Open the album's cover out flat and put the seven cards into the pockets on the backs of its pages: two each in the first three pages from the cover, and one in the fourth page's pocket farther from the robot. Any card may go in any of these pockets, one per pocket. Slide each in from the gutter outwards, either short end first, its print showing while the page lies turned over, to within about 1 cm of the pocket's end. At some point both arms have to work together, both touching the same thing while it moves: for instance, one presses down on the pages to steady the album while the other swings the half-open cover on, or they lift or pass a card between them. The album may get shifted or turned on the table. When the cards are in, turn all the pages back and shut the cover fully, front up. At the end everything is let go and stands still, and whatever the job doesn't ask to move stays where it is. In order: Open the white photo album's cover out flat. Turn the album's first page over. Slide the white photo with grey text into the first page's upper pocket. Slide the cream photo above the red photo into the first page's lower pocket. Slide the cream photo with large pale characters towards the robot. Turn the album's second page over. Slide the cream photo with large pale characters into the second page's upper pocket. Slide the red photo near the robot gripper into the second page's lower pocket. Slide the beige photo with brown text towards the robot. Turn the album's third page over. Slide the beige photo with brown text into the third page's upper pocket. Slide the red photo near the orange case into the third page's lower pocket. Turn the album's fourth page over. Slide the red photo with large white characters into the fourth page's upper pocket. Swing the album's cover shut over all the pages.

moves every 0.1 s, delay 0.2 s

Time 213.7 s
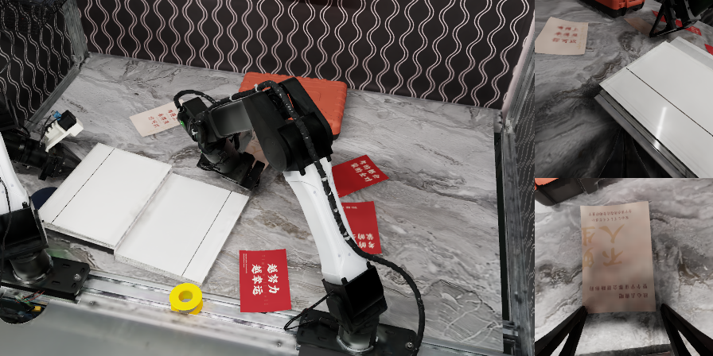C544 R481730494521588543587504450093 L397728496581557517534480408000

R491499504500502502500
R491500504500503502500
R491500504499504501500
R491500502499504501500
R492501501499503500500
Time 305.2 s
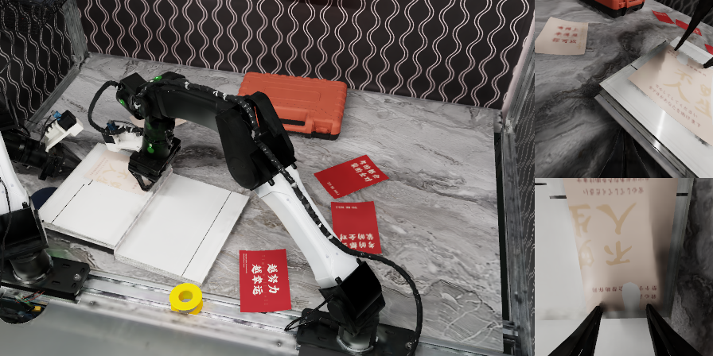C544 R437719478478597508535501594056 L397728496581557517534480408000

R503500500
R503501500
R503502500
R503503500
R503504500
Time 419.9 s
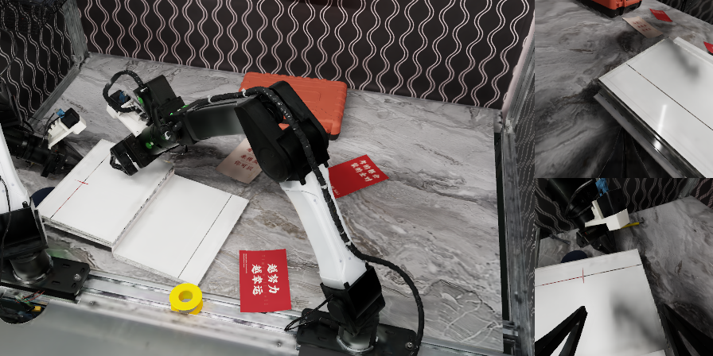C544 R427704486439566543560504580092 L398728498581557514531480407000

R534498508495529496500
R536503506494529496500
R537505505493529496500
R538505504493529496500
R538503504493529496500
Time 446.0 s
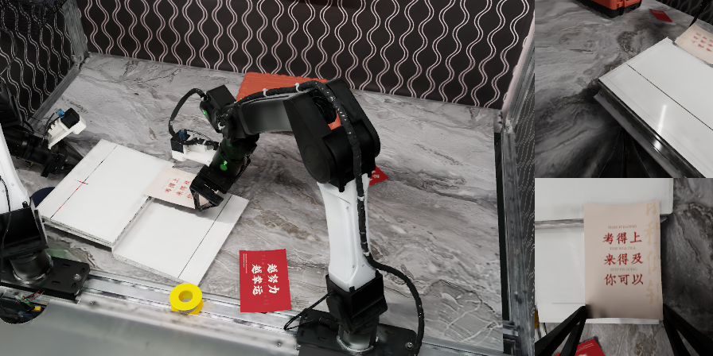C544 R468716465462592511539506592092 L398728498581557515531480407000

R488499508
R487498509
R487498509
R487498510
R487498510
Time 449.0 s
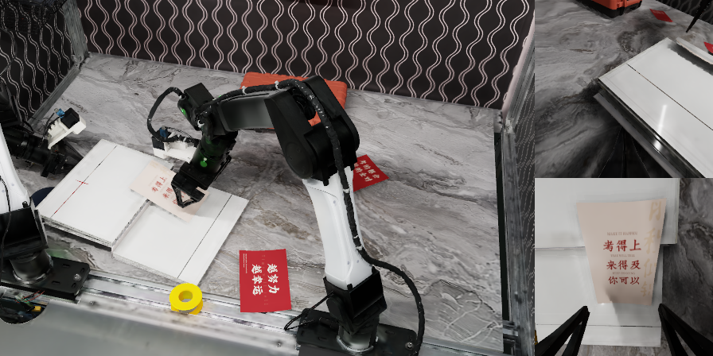C544 R459717468462592511539505592086 L398728498581557515531480407000

R499499501500500500508
hold
hold
R499499501501500500508
R499498501
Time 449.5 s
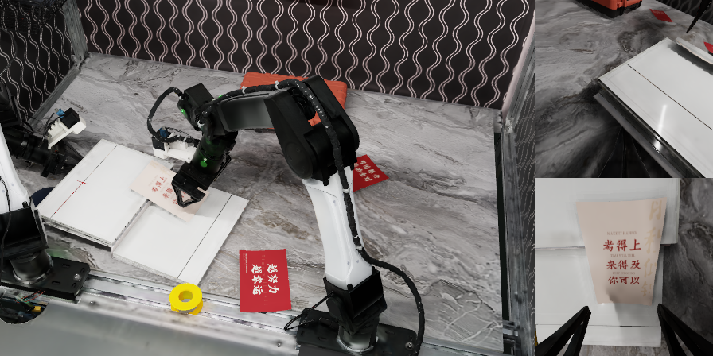C544 R459717468462592511539505592084 L398728498581557515531480407000

R500498501
R500498502501500500508
R500498502
R500498501
R500498501
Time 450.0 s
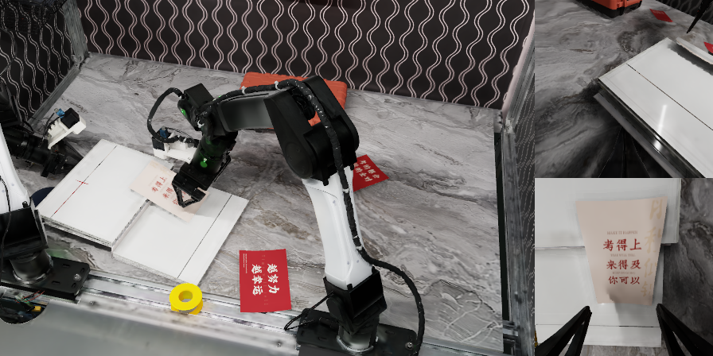C544 R459717468462592511539505592081 L398728498581557515531480407000

R500498501
R498500501506500506514
R497503500511500511512
R497504498516499515507
R492497501519499519500
R486486508519499519500
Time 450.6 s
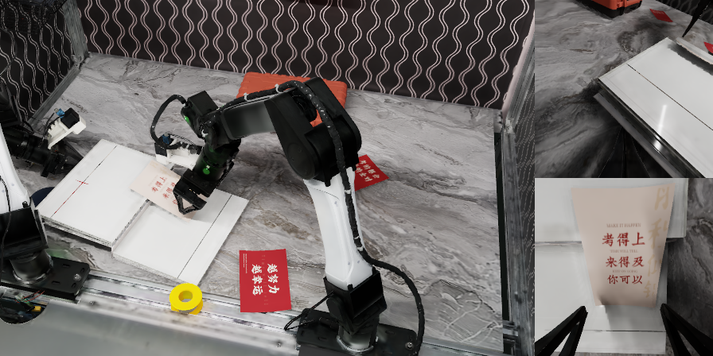C544 R461723465460591514539503592092 L398728498581557515531480407000

R483483511520499521500
R483483511521499522500
R487485507518499518500
R488483508513499514500
R489480509510500510500
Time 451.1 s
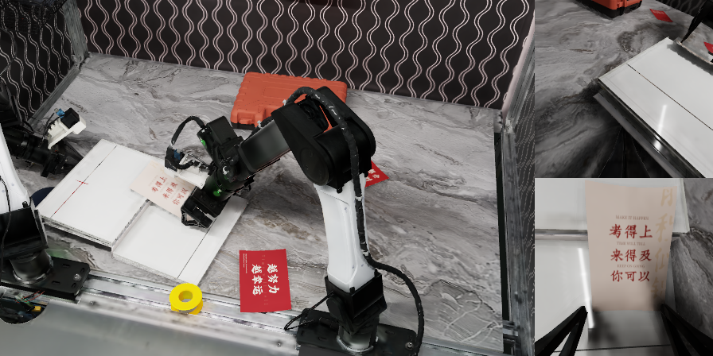C544 R460725465445578529538493592092 L398728498581557515531480407000

R491482506507499508500
R495487502504499506500
R496490500503499504500
R497491499502500503500
R498493500
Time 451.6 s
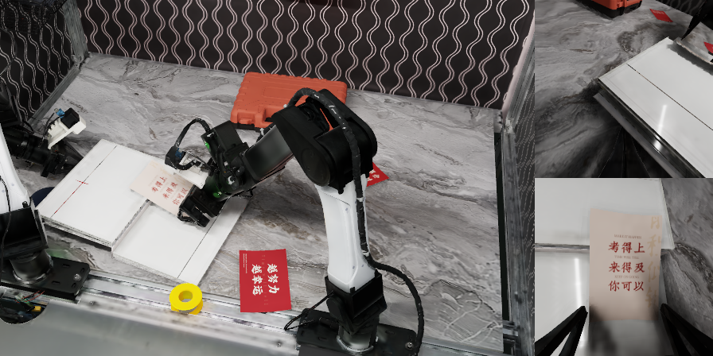C544 R458722467439572534538489592092 L398728498581557515531480407000

R499497499
hold
R500502498
R500502498
R500502499
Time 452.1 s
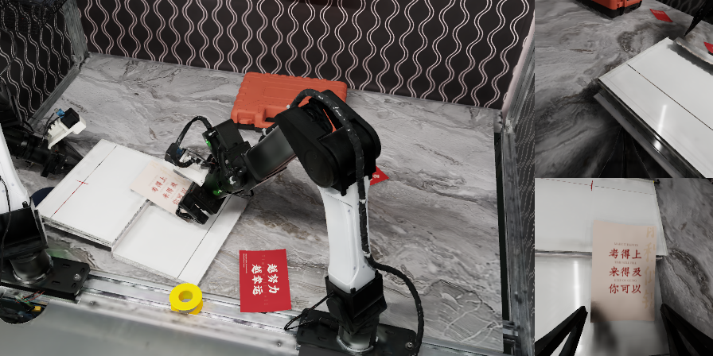C544 R457720468438570535539488591092 L398728498581557515531480407000

R500502499
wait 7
R501504499
R501507499
R501509499
R500511499
R500512499
R499513500
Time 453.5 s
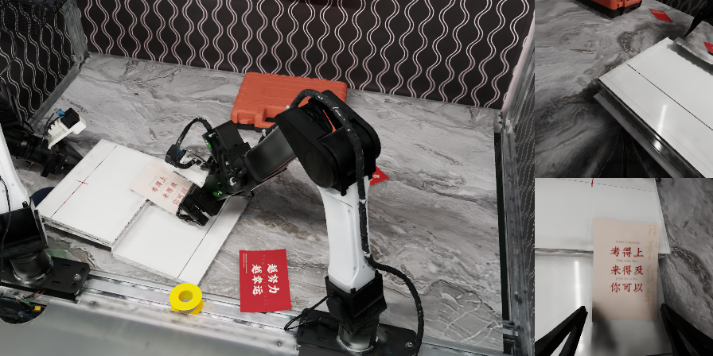C544 R457721467438570535539489591092 L398728498581557515531480407000

R500512500
R499510501
R500509501
R499509501
R500510501
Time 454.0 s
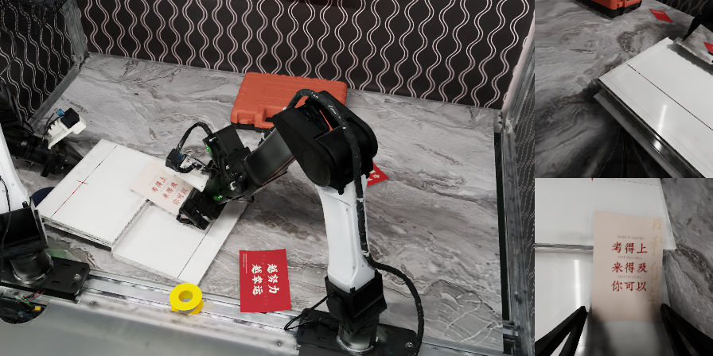C544 R457723466438570535539489592092 L398728498581557515531480407000

R500510501
R500510501
R500510501
R500510501
R500510501
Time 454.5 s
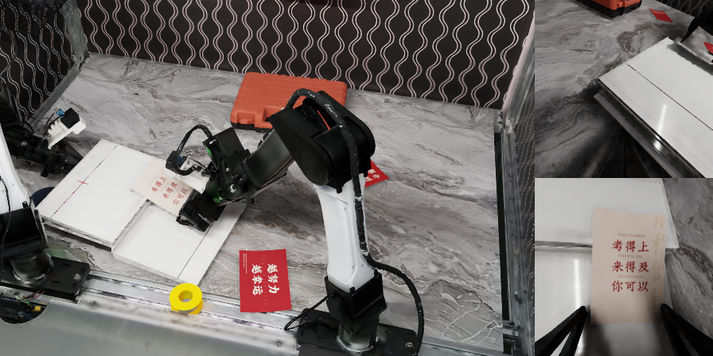C544 R457724466438570535539489592092 L398728498581557515531480407000

R501510501
R501510500
R502510499
R502510499
R502510499
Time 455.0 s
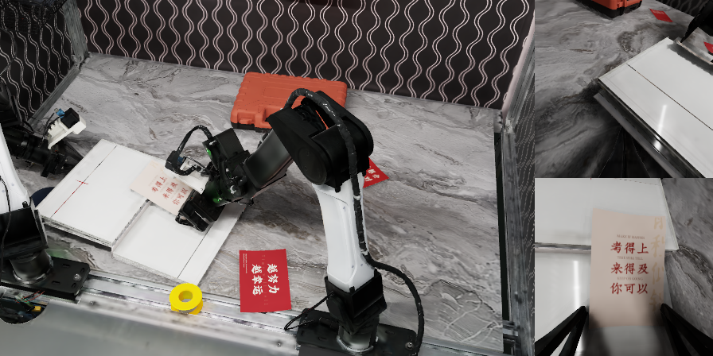C544 R457724467437569535539488591092 L398728498581557515531480407000

R503510499
R500500500500500500500
R500500500
hold
hold
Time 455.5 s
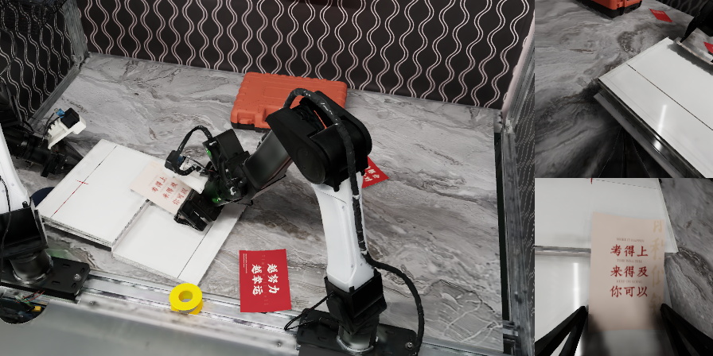C544 R456724467436568536539488591092 L398728498581557515531480407000

R501500501
R501500502
R502500503
R502500504
R502500504499499500500
R502500505
R502501505
R502501505498498500500
R502501506498497500500
R503501506497497500500
R503501506497498500500
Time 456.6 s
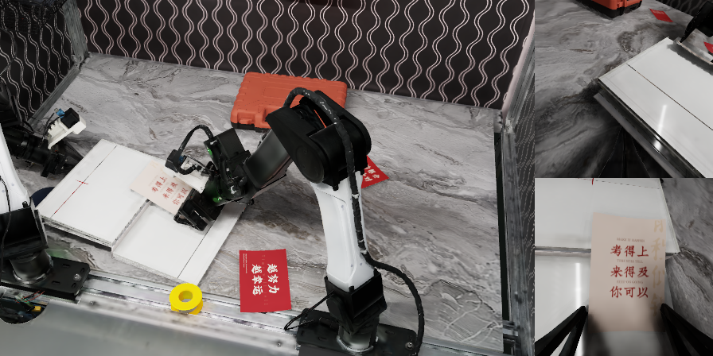C544 R456725468434568533537491592092 L398728498581557515531480407000

R504502505496499500500
R503503504495499501500
R503503503494499501500
R503505502493499501500
R503506501493499501500
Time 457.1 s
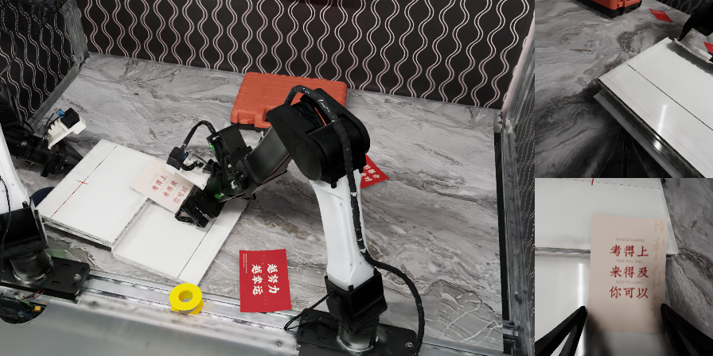C544 R456724469432567530535494593092 L398728498581557515531480407000

R504507499492499501500
R504508498492500500500
R504509497492500500500
R505510497493501499500
R505510496493501499500
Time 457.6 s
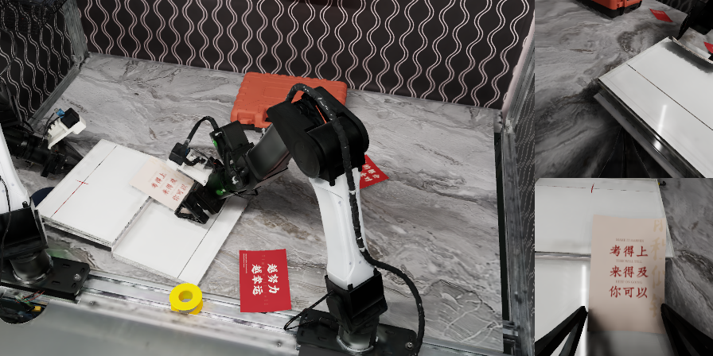C544 R455724470430566528534497594092 L398728498581557515531480407000

R505510496493501498500
R505510496493501498500
R505510496493501498500
R505510496494501498500
R505510496494501498500
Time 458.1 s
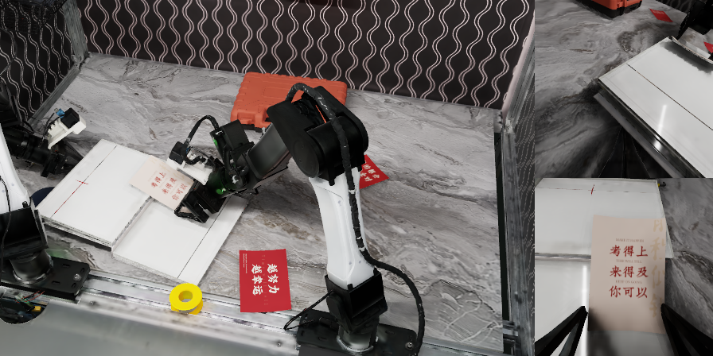C544 R455724471429565527534498594092 L398728498581557515531480407000

R505510496494501498500
R505510496494501498500
R505510496494501498500
R505510496494501498500
R504508496496501497500
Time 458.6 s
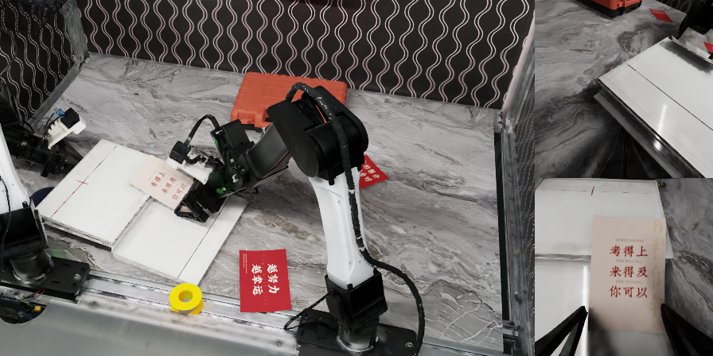C544 R455724471429565527534498594092 L398728498581557515531480407000

R504507497497502497500
R504505497498502496500
R504504499499503496500
R504502499500503495500
R503500500501503495500
R503499500502503495500
R503497500503503495500
R505496498504503495500
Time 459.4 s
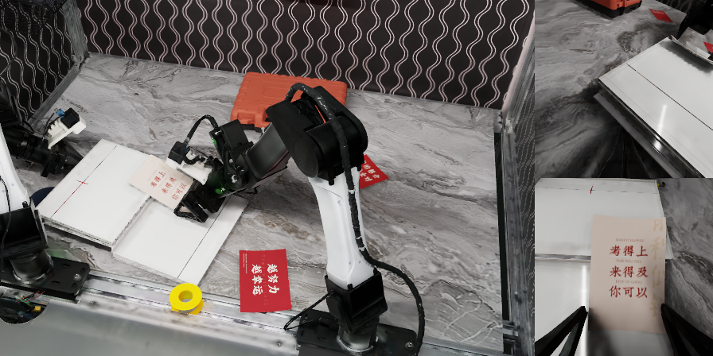C544 R455724471430566528535496594092 L398728498581557515531480407000

R507496497505504494500
R509497496506504494500
R509495496507505494500
R507494497506503495500
R506495499505502496500
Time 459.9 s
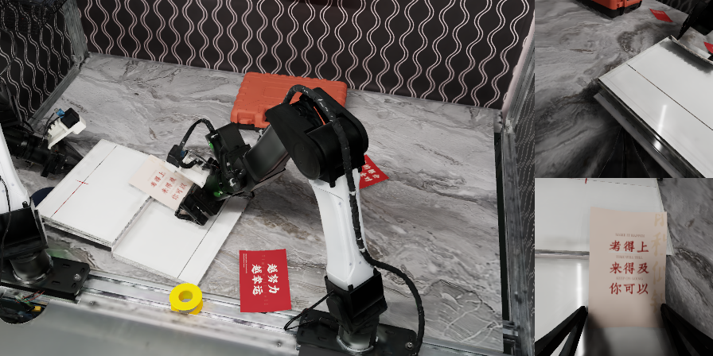C544 R456724470435568533538491592092 L398728498581557515531480407000

R505495500503501497500
R505496500503501497500
R505496500503501498500
R505496500503501498500
R504496500503501498500
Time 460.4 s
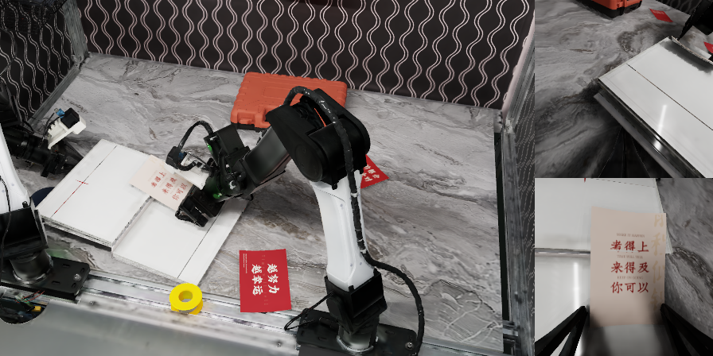C544 R456724470436569535539489592092 L398728498581557515531480407000

R502496501
R501496501
R500497501
R499497501
R498497501
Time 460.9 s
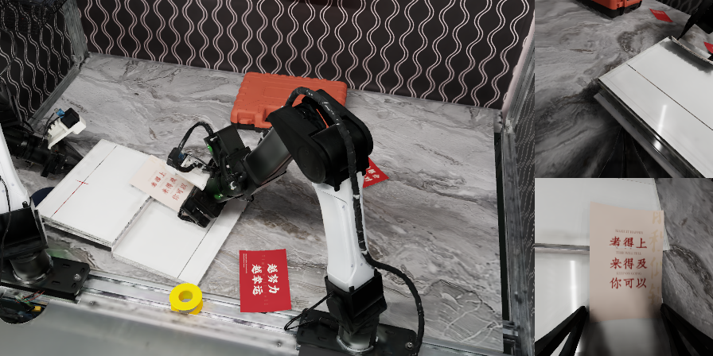C544 R458724470439570537539486591092 L398728498581557515531480407000

R498497501
R498497501
R498497501
R498497501
R498497501
R498497501
R499498501
R499497501
R499497501
R499498501
R499498501
R499498501
R499498501
R499499501
R499500501
R499502501
R499503501
R499504501
R499505501
R499507501
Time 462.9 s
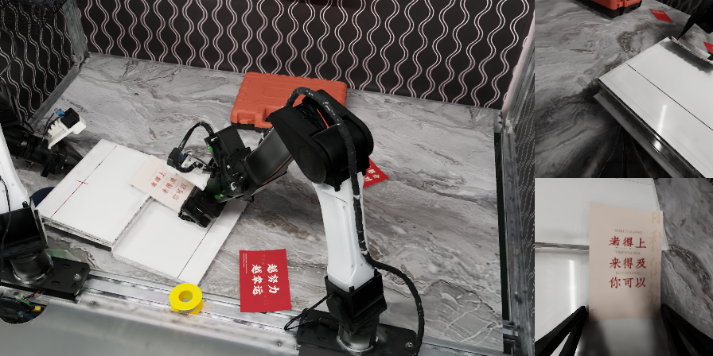C544 R458724470439569538540485591092 L398728498581557515531480407000

R499508500
R499509500
R500509500
R500509500
R500509499
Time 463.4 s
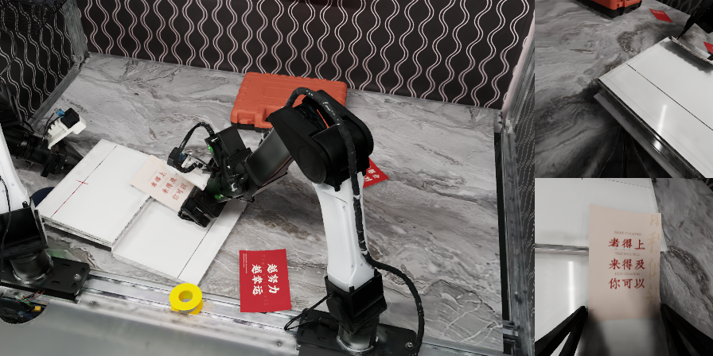C544 R458724470438568539540485590092 L398728498581557515531480407000

R500509499
R500509499
R500500500500500500500
R500500500
hold
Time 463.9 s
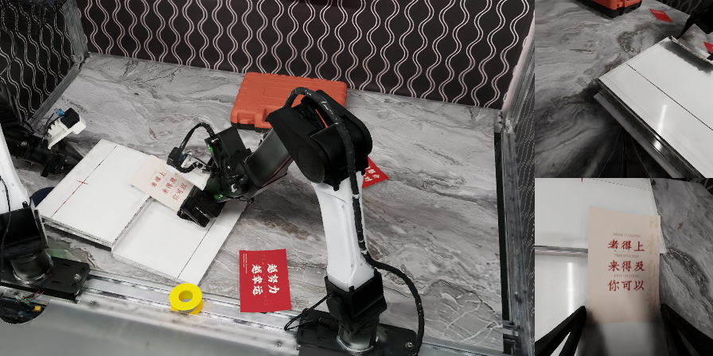C544 R457724471437567539540484590092 L398728498581557515531480407000

hold
R501500500
R501501501500499500500
R502501502
R502501502
R501502501498498500500
R501502502497498501500
R501503502496498501500
R501504502495498501500
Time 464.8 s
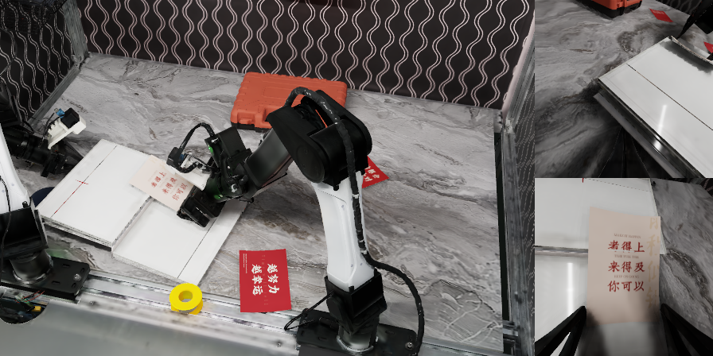C544 R457724471437567539539485591092 L398728498581557515531480407000

R501504502495499501500
R501505502494499501500
R501504502495499501500
R502504501496500500500
R502503500
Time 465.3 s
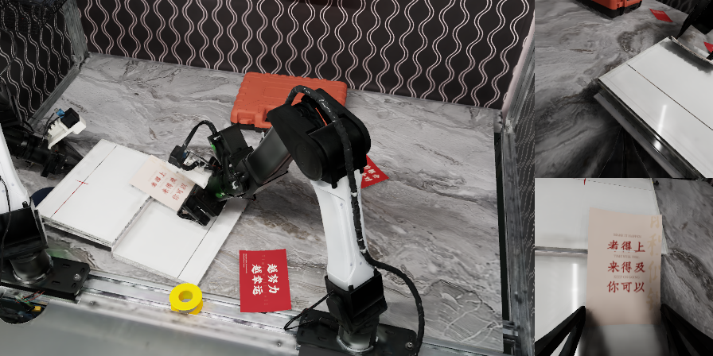C544 R457724471434567535537489592092 L398728498581557515531480407000

R502503500
R502503500
R502503500
R502503500
R502502500
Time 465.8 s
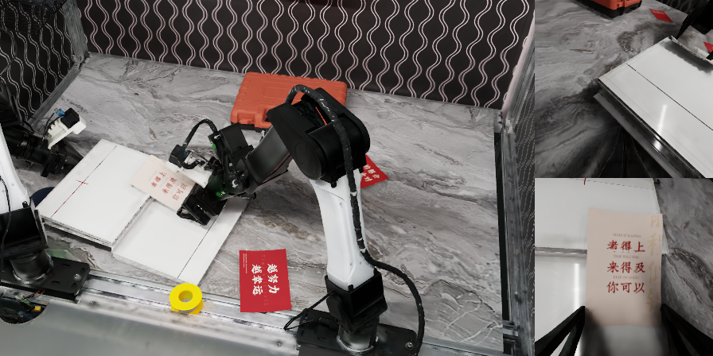C544 R457724471434567534537490592092 L398728498581557515531480407000

R502502500
R502502500
R501502500
R501502500
R501502500
R501502500
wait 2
R501502500499500500500
R501502500497500501500
R501503500496500501500
R501503500495500502500
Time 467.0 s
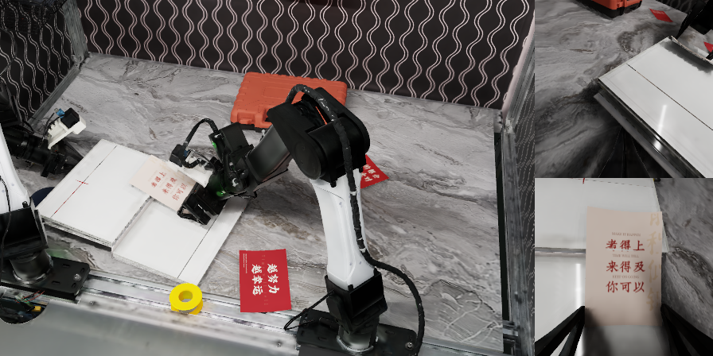C544 R457725471434568532538493592092 L398728498581557515531480407000

R501503500495500502500
R501504499495500502500
R501505498494500502500
R500505497493500502500
R500505496494500501500
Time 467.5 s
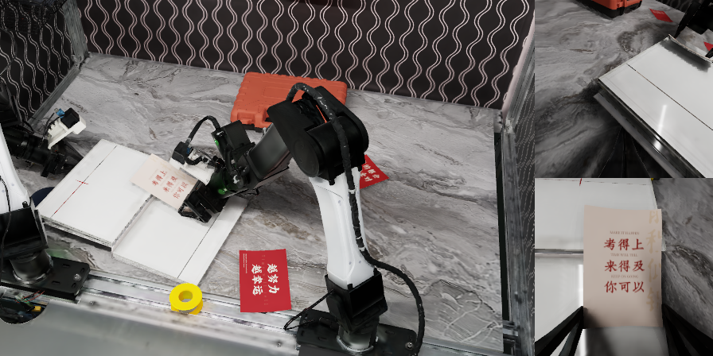C544 R457725472432567530538497592093 L398728498581557515531480407000

R500504496495500500500
R500503496497500500500
R500503496
R500503496
R500503496
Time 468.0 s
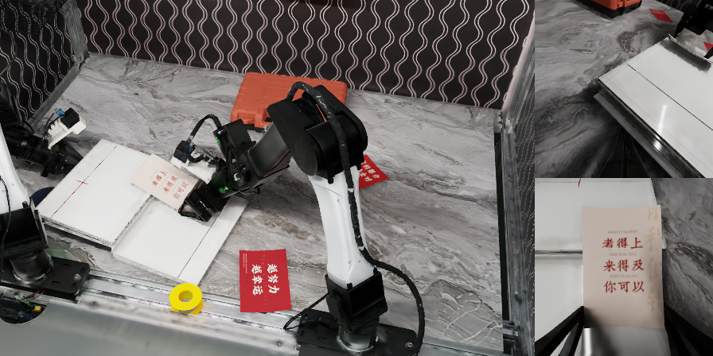C544 R457726473432567528538501592093 L398728498581557515531480407000

R500503496
R500503496
R500503497
R501503497
R501503497
R500502497
R500502497498500500495
R500502498499500500495
R501502498499499500495
R501502498499499500495
R500502498499499500495
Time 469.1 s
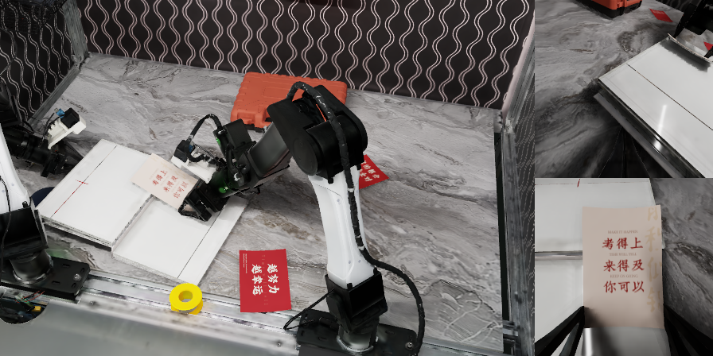C544 R457726473432567528539501592092 L398728498581557515531480407000

R500502497499499500508
R500502497
R500502497
R500502497
R500502497
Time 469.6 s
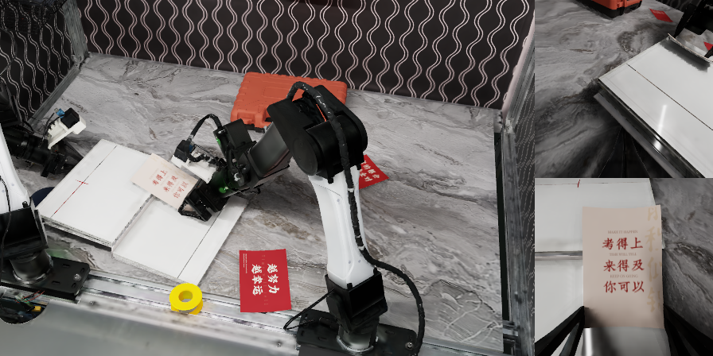C544 R457726473431567528539501592092 L398728498581557515531480407000

R500502497
R500502497
R500502498
R501500499
R501498499
R501494498499500499500
R501491497
R504487496498499495500
R508484495497500493500
R511481492496499489500
R514478493497499488500
R514475495499499487500
R513472496500498487500
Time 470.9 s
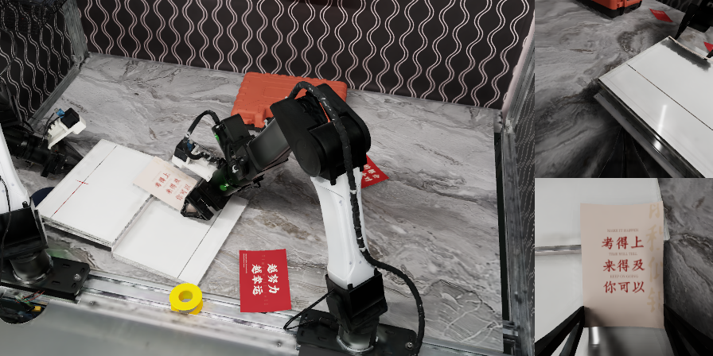C544 R460725470438576521540507592092 L398728498581557515531480407000

R510469498502497487500
R507465500504496488500
R505463501505496489500
R504462502505496489500
R503464504505496489500
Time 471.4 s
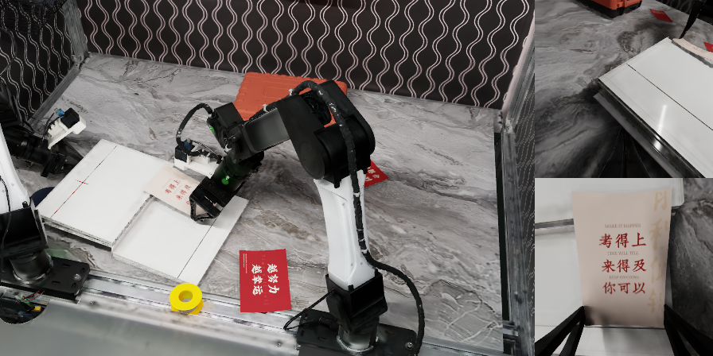C544 R466723465454588511541510591092 L398728498581557515531480407000

R501465505505496489500
R499471507506496493500
R497477508507496497500
R497483509508496499500
R494483511509496501500
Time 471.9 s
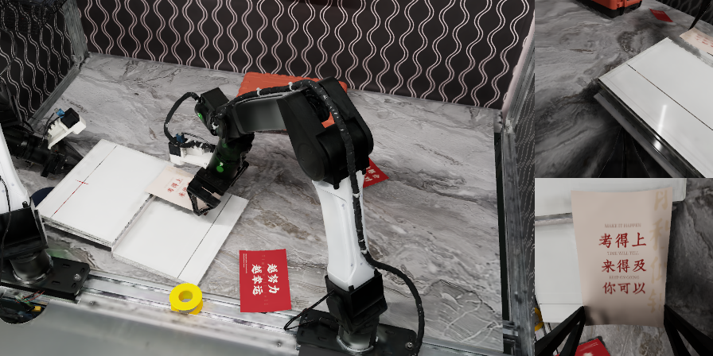C544 R468717463466594506542509591092 L398728498581557515531480407000

R491482514510496503500
R489481515511496504500
R489481515510497504500
R490483513508498504500
R493486509506499504500
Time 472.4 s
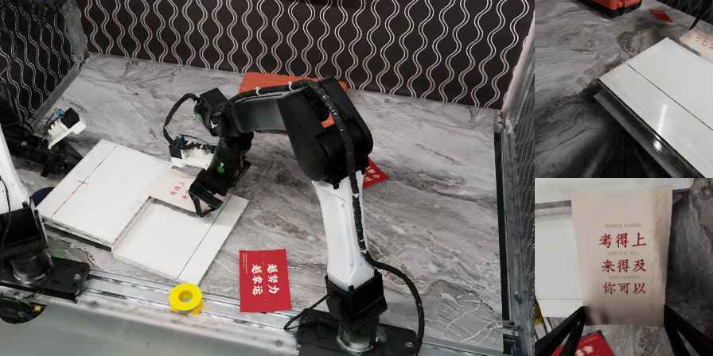C544 R469717463469595507540506592092 L398728498581557515531480407000

R497490505504499503500
R499493501
R500496500
hold
R502502498
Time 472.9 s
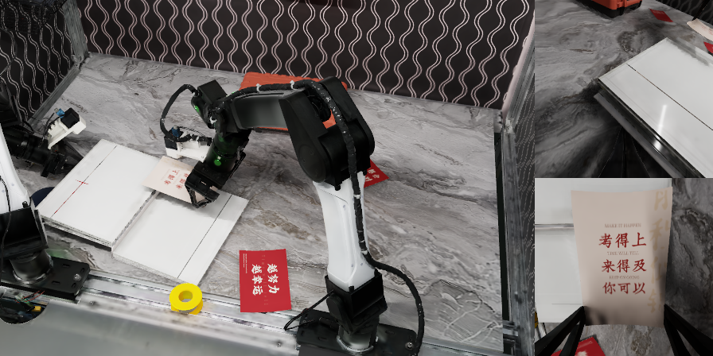C544 R466713466465593513538502593092 L398728498581557515531480407000

R502503498
R502503498
R502503498
R501503498
R501502498
R501502499
R501501499
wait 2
R500501499497500496500
R500502499495500492500
R500503501494500488500
R499507501493500485500
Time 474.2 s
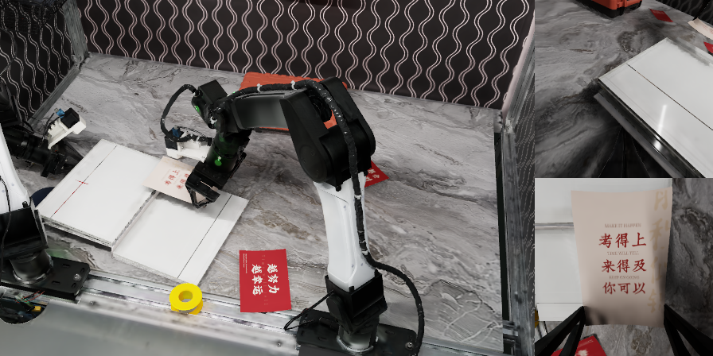C544 R467713466467594511538503592092 L398728498581557515531480407000

R503512497493500487500
R506512495494500490500
R507510495496501493500
R504507498498501495500
R502506501499501496500
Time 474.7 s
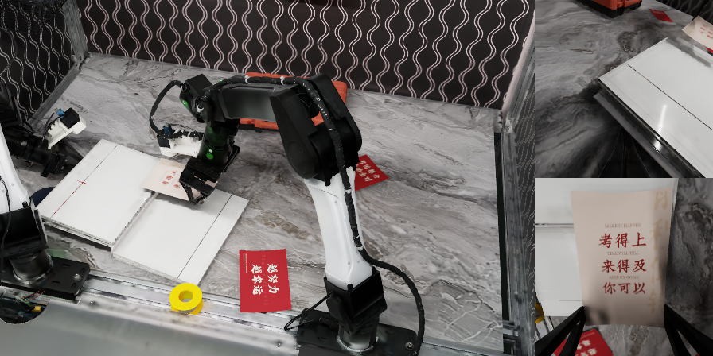C544 R466713466475597506537504593092 L398728498581557515531480407000

R501506501499501496500
R500505502499501497500
R499504501
R500502499
hold
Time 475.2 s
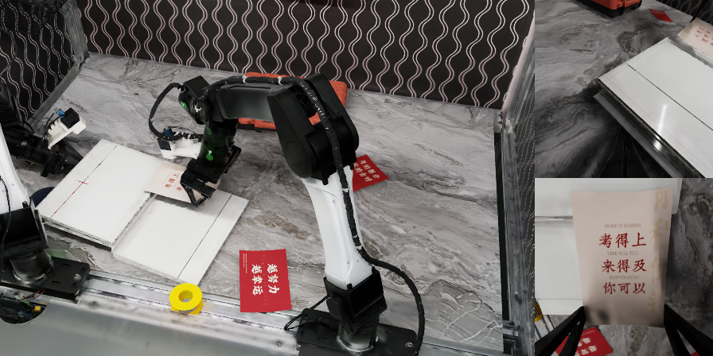C544 R467714467478597506538503592092 L398728498581557515531480407000

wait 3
R500501501500499499500
R500502501500499498500
R500503500500499497500
R500505499500499496500
R501504499499500497500
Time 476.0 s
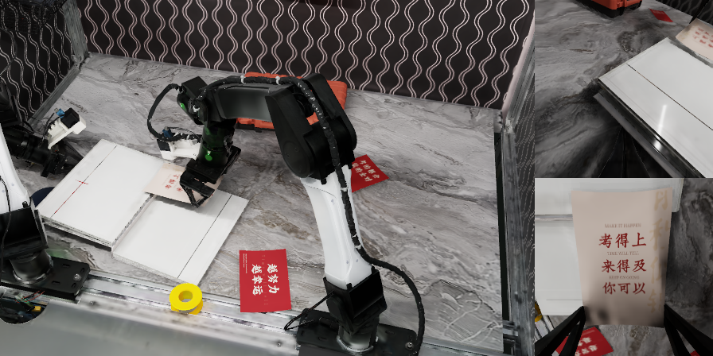C544 R466714467480598506538503592092 L398728498581557515531480407000

R501503500
R501502500
hold
hold
R501502500
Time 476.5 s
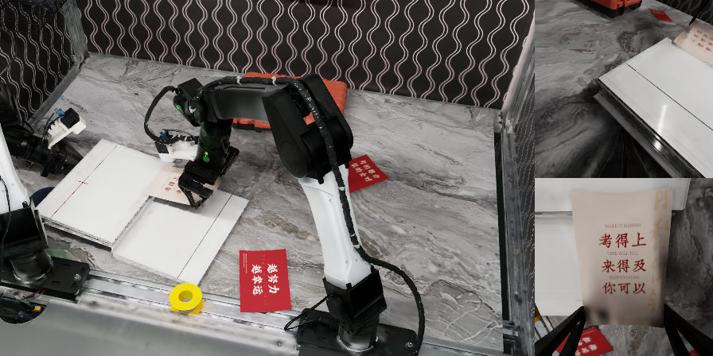C544 R466715466482598505538502592092 L398728498581557515531480407000

R500503500
R499504501
R497504502
R496504502
R495504502
R494503501
R494503501
R493502501
R493502502
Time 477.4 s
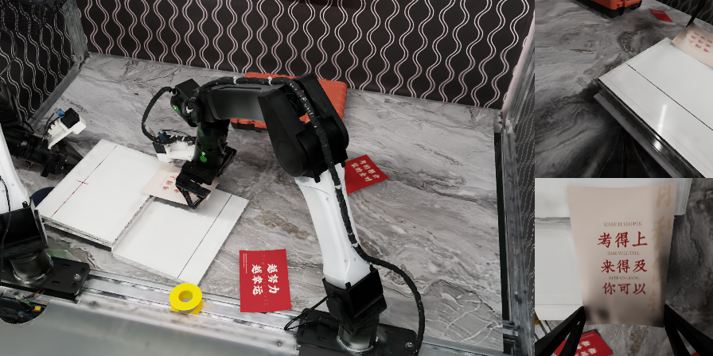C544 R464716468482598505538502592092 L398728498581557515531480407000

R493502502
R494502502
R496501501
R498501500
hold
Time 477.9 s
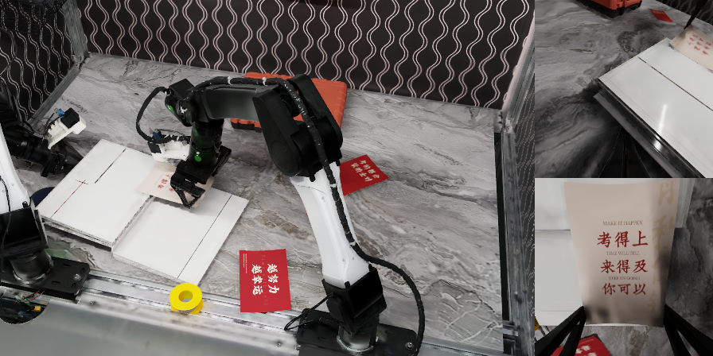C544 R462717469482598505538502592092 L398728498581557515531480407000

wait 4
R497501500
R495502501
R493503501
R493504502
R493503502501499500500
R492503503
